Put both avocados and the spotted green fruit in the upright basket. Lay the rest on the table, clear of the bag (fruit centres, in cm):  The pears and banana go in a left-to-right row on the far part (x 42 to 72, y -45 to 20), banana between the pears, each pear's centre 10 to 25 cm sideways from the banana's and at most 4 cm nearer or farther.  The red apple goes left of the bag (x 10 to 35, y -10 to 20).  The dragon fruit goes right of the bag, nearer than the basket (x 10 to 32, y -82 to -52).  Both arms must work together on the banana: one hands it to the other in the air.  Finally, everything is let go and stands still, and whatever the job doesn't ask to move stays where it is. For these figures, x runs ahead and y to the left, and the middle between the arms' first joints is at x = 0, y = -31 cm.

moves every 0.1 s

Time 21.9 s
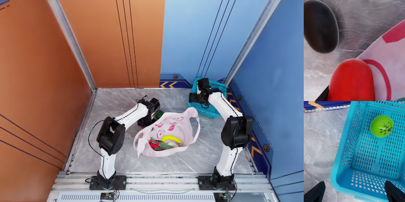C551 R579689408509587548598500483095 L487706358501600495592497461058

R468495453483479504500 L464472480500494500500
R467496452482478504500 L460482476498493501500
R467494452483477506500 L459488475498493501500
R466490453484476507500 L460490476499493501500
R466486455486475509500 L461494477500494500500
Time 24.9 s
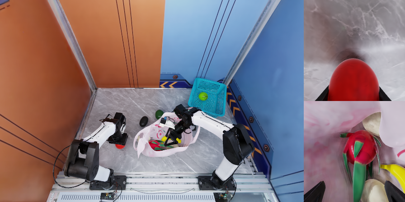C551 R517696335438570466522558578095 L444717336503600494599497485058

R490491482495496509500
R491491482494497508500
R491491482493497508500
R492491482493497507500
R494490484493498506500
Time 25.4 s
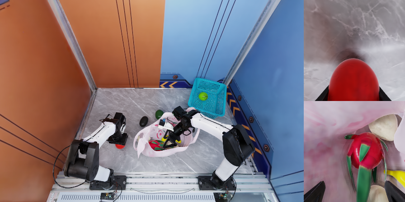C551 R514697333435568465517558580095 L444717336503600494599497485058

R495489486493498505500
R497489488493499505500
R497490488493499504500
R498490488493499504500
R498490488493499504500
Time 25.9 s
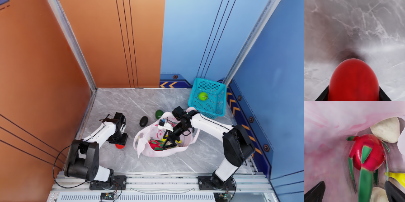C551 R513696332434566464515558580095 L444717336503600494599497485058

R499492489493499503500
R500494490494499502500
R500497493496499501500
R500499496
hold
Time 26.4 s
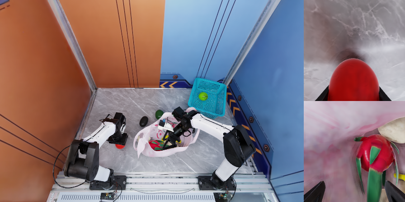C551 R513694329433562460513563576095 L444717336503600494599497485058

hold
hold
hold
R497504506500498497500 L500500500500500500525
R493506511500496494500 L500500500500500500525
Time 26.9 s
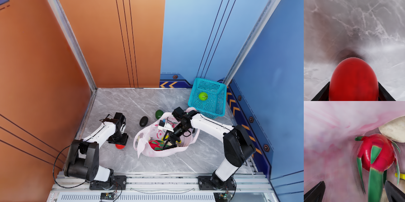C551 R512694329433562459513564576095 L444717336503600494599497485074

R488510518501493490500 L500500500500500500516
R487514522502490487500
R488518522502487482500 L500492500
R491521521501485479500 L500484500
R491526517500484477500 L500473501
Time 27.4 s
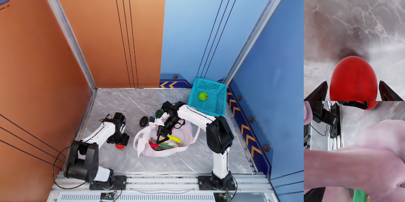C551 R503697338447570452512562577095 L444715336503600495599497485082

R493531513498484476500 L500464502
R497535499498487480500 L500460502
R502535489498491485500 L500461499
R508526486499495489500 L499473496
R505523489501497493500 L499476495497500500500
